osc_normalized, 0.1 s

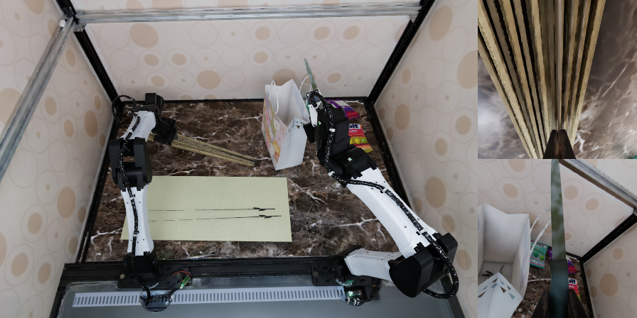R 383 -219 354, 95 -14 -29, 1 -89 46, 17. L 539 285 28, 28 -26 -92, 88 -32 36, 1. Camera -172 27 985, 53 -1 -85, -1 -100 0

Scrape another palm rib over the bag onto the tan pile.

[0.000, 0.000, 0.000, 0.000, 0.000, 0.000, 1.00, 0.001, -0.002, 0.002, 0.000, 0.000, 0.000, 1.00]
